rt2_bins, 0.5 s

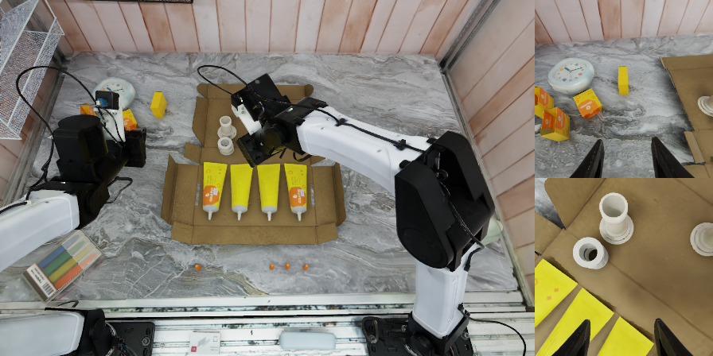R 397 9 71, 38 27 -89, 59 -81 0, 57. L 403 274 119, 87 -7 -49, -7 -100 0, 43. Camera -5 8 702, 45 -3 -89, -2 -100 3

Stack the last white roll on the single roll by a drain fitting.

0 110 76 137 128 128 108 97 113 129 132 127 128 128 1
